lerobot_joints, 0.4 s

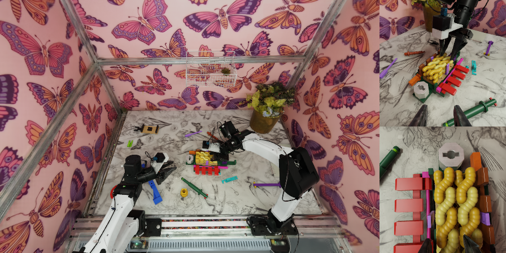R joints 29 102 72 -40 -25 -54, 310 -52 98, 5 53 -84, 100 -7 2, 32. L joints -5 44 20 -5 53 22, 220 150 180, 47 -84 -28, -87 -49 2, 32. Camera -120 61 885, 63 1 -78, -1 -100 -2
{"right_j1.pos": 28.5, "right_j2.pos": 102.1, "right_j3.pos": 72.0, "right_j4.pos": -40.4, "right_j5.pos": -25.5, "right_j6.pos": -53.9, "right_grip.pos": 33, "left_j1.pos": -4.6, "left_j2.pos": 44.5, "left_j3.pos": 20.3, "left_j4.pos": -4.6, "left_j5.pos": 52.5, "left_j6.pos": 22.3, "left_grip.pos": 34}

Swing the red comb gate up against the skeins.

{"right_j1.pos": 28.6, "right_j2.pos": 101.6, "right_j3.pos": 74.6, "right_j4.pos": -44.0, "right_j5.pos": -25.2, "right_j6.pos": -53.7, "right_grip.pos": 33, "left_j1.pos": -4.6, "left_j2.pos": 44.5, "left_j3.pos": 20.3, "left_j4.pos": -4.6, "left_j5.pos": 52.5, "left_j6.pos": 22.3, "left_grip.pos": 33}
